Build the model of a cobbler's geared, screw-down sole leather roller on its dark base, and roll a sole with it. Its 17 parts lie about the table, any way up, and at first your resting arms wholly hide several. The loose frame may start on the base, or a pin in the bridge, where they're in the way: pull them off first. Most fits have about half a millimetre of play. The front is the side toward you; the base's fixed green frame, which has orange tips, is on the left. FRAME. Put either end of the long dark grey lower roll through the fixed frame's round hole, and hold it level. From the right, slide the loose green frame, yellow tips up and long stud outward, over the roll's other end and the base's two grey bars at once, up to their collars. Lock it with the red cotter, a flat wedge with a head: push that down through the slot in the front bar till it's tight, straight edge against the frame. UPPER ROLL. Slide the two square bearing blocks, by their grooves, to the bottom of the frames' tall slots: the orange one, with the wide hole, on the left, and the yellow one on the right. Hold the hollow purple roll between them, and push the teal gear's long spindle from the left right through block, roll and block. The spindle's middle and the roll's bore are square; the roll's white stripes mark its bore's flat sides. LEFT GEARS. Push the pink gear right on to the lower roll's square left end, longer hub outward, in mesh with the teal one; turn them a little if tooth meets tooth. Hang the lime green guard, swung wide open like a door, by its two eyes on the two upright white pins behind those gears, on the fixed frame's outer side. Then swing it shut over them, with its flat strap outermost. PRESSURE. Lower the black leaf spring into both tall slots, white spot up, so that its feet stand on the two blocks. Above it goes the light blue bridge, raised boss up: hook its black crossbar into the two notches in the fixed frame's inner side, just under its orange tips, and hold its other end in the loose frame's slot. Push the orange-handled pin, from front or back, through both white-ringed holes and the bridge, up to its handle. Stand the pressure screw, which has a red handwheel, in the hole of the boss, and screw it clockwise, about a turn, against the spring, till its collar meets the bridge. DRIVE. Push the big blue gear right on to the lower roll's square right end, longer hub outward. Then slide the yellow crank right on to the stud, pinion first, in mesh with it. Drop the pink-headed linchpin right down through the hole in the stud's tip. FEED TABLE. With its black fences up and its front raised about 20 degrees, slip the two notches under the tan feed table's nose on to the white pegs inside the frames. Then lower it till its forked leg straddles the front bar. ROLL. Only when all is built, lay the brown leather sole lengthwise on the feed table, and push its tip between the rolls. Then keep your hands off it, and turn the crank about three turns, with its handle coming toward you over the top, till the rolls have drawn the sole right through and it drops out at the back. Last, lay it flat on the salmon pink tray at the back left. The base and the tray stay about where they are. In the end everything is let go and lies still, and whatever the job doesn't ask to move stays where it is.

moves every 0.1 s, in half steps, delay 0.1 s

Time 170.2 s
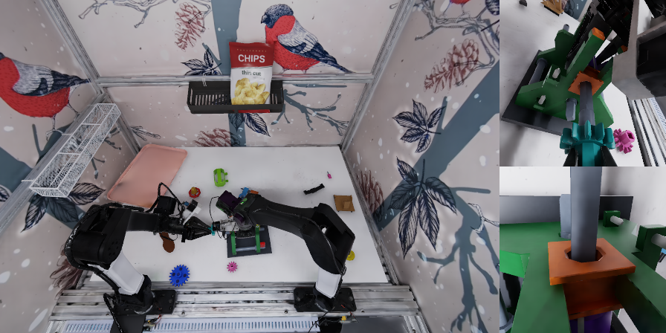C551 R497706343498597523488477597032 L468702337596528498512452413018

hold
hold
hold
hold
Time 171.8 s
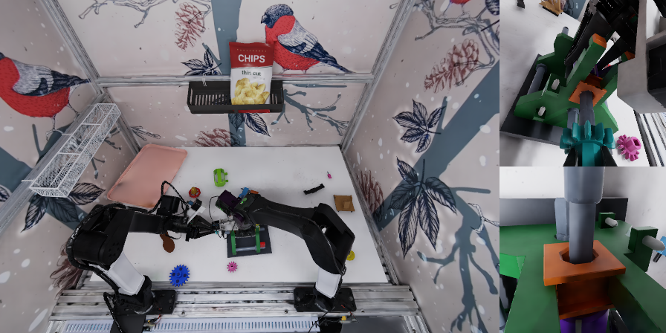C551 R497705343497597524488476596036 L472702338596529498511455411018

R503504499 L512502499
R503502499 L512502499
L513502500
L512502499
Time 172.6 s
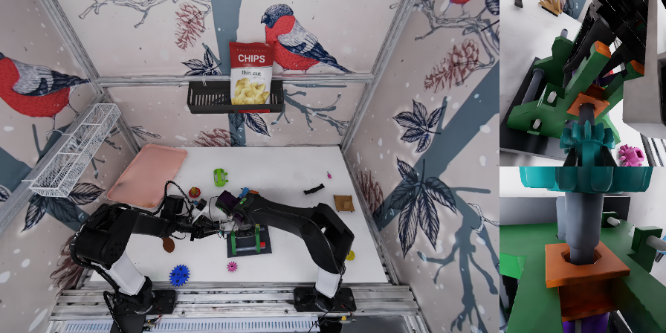C551 R497706343498597523488476596036 L476702338596529497512454412018

L511500501
L513500500
L513500500
L518500500
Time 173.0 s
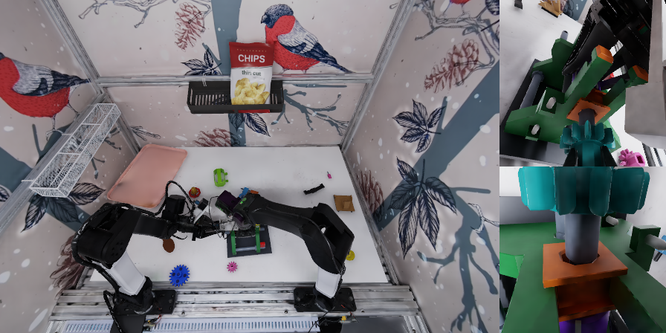C551 R497706343498597524488476596036 L477702338596529498512453413018

L523500503
R500500500 L500500500500500500490
L500500500500500500490
hold
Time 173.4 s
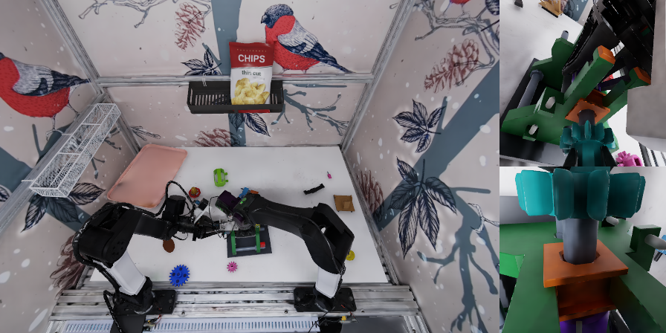C551 R497706343498597524488476596036 L478702338596528497512451414018

hold
L501500498512500502490
L501498498523498503490
L501498498514498503490
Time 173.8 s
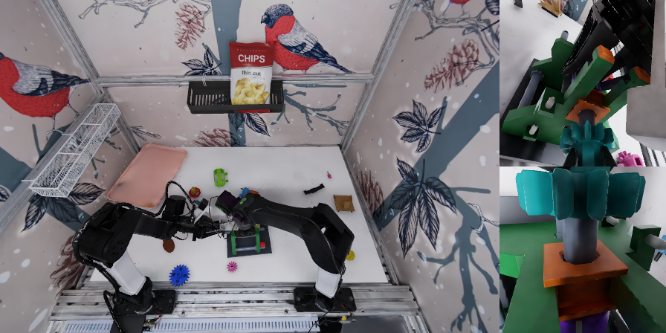C551 R497706343498597524488476596036 L478702338596528498512452413018

L500498500501498503490
L500498500487498500490
L500498500478498499490
L501498498488500501490
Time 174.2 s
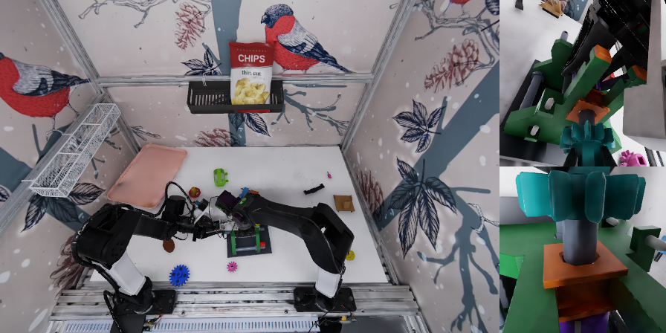C551 R497706343498597524488476596036 L478702338596529498512454412018

L501498498502500501490
L507500499
L512500499
L516500499
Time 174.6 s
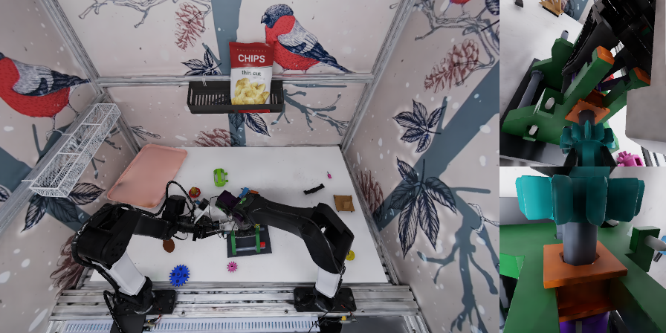C551 R497706343498597524488476596036 L478702338596529498513452413018

L518500500
L518500500
L518500500
L518500500
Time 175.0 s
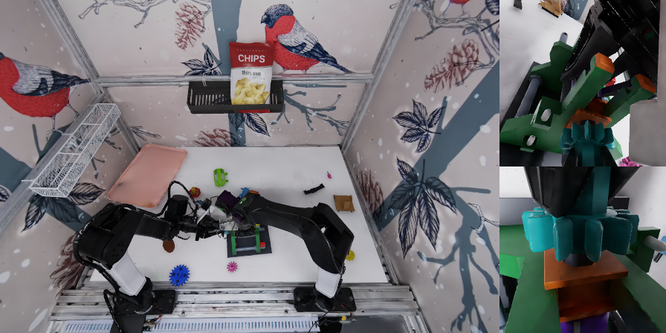C551 R497706343498597524488476596036 L481702338595530498513454412018

L518500500
L513500500
L509500500
L509500500
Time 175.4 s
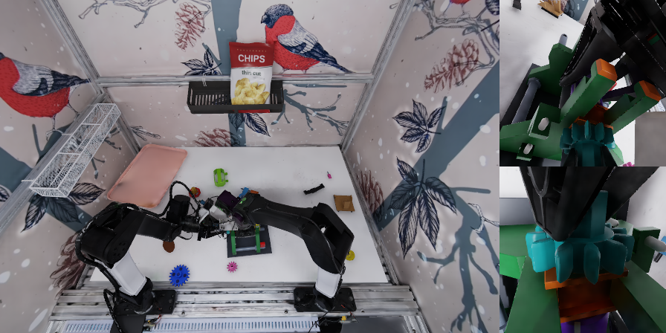C551 R497706343498597523488476596036 L482702338595530498513453412018

L509500500
L509500500
L509500500
L509500500
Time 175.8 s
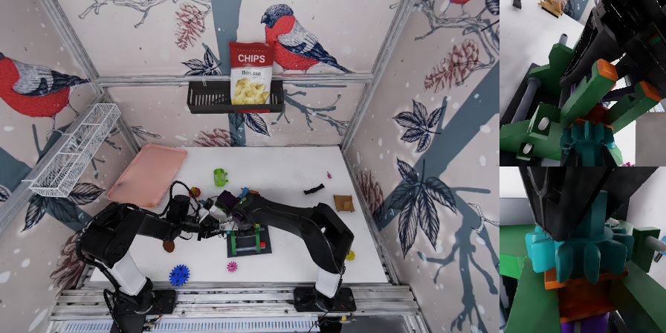C551 R497706343498597523488476596036 L482702338596530498513453413018

L509500500
R499478493500500500512 L508500502503500499514
R499454486500500500512 L506500501503498499514
R500430482494506506507 L508500502503498499512
R506416476487510511500 L506500506
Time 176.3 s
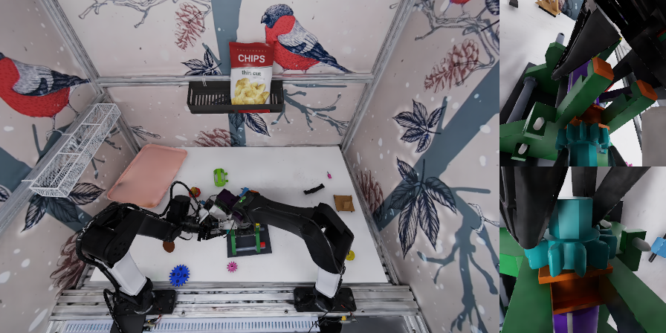C551 R496703344497597524488476596047 L482702338596529497512452413030

R506430480473524526500 L501502507502496501500
R505452487460534538500 L498502508
R504470493451542542500 L498502508
R496476491449542545500 L498502508
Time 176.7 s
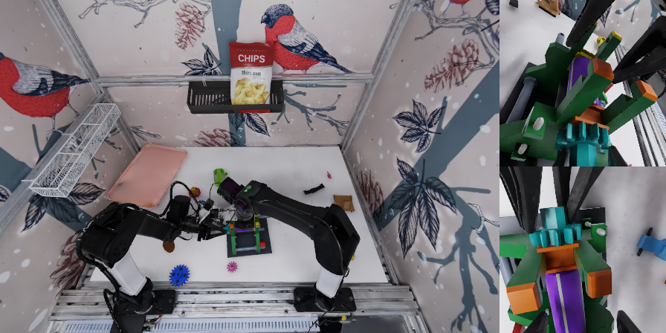C551 R496694345487598516501484599047 L482702338596529497512452413030

R484466492449538550500 L489500508
R477458492451536553500 L482498509
R476444503450536560500 L473496508
R476434508448538563500 L465490511
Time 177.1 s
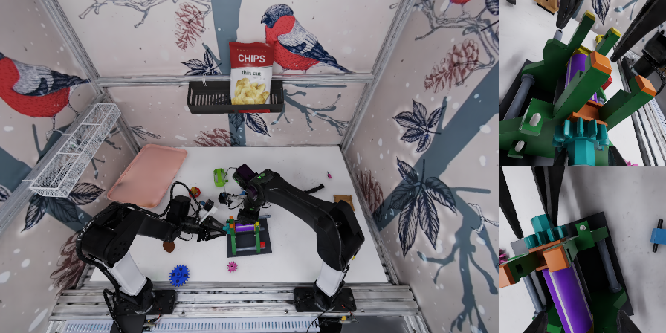C551 R497691347469595498522509597047 L482703337595529495511451414030

R477418517448538568500 L460482515504494502500
R480408521448536572500 L459478517506496501500
R484404521455530569500 L473474522503496506500
R488406519456526565500 L485476524501496512500
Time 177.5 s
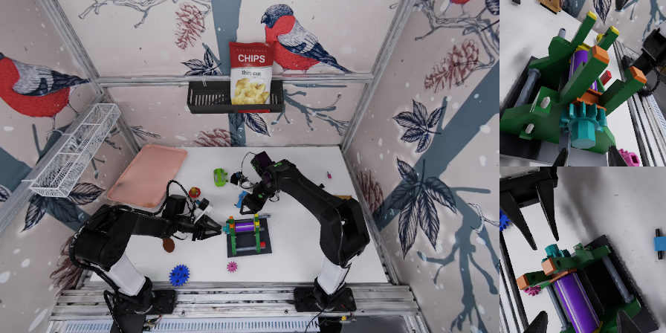C551 R497683353441580488536538585047 L477701338595530496512451414030

R489414512466518556500 L499470524498496517500
R491422509472514549500 L502470526497494523500
R489442499480506534500 L505468525497492532500
R488456493487502525500 L507466522494492537500
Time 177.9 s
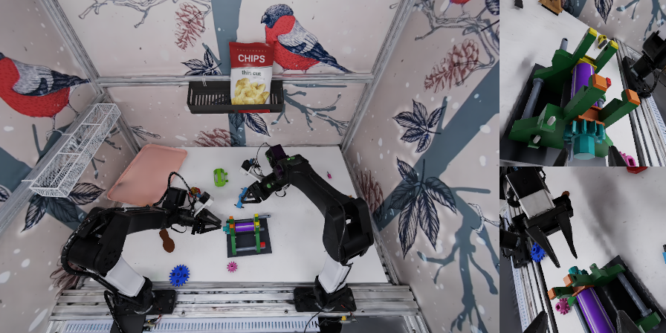C551 R498674357423563486535559573047 L478695341594535495513452413030

R489468492493500517500 L502462513494490542500
R490474493495500513500 L497460505495490545500
R493478492497500510500 L487450486493492551507
R495480493495498509500 L482440475493492555507
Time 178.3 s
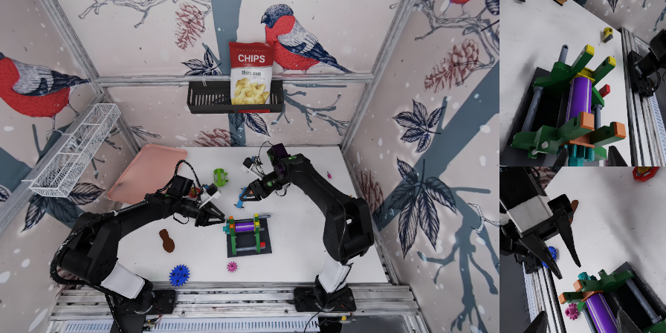C551 R497671357420558485532563571047 L482687342587549494520454413031

R497482494498498508500 L468432449493496564507
R498486495 L456432429492498571500
R500490496 L442448408490502583506
R501492498 L431464396489506594500
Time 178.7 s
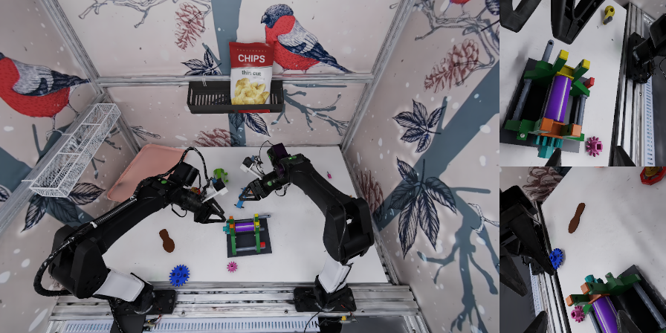C551 R496670356418555483529565570047 L483673335572569491526460412040

R503494499 L437502401489508603500
L445532416490510608500
L474590446494508610505
L502626471502508607505
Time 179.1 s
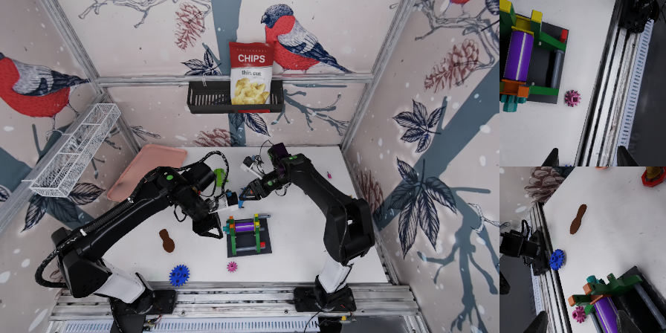C551 R496669356418554484529565571047 L482669319537591481527470408044

L520644483517508597500
L532640490529508586500
L528624494537506567500
L523610503538504552500
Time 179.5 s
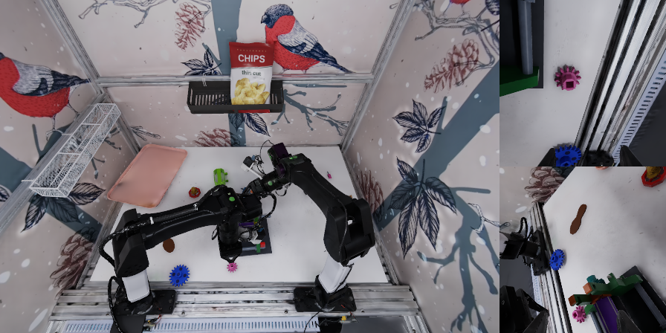C551 R496669356418554484529565571047 L489693308488597480523483404047

L504590518533498531500
L493574530527492517500
L485544537523490508500
L485526533519490508500
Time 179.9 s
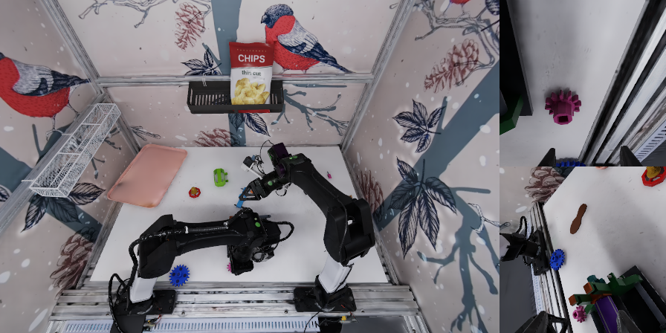C551 R496669356418554484529565570047 L492707305473596489519495402047

L490512531515492506500
L488508527514492507500
L484508526511492508500
L484508526511492508500
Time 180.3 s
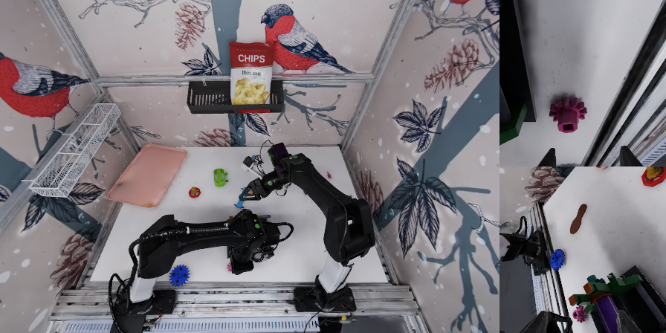C551 R496669356418554484529565570047 L492709306473596492520497402047

L484506521510494507500
L487506516506494506500
L491506509504496505500
L494504503
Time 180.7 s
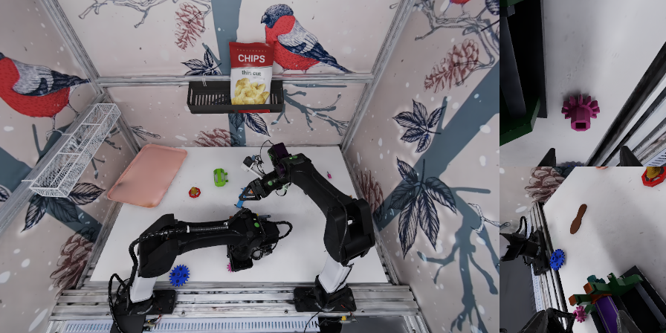C551 R496669356418554484529565570047 L491710309471596495523502403047

hold
hold
hold
hold
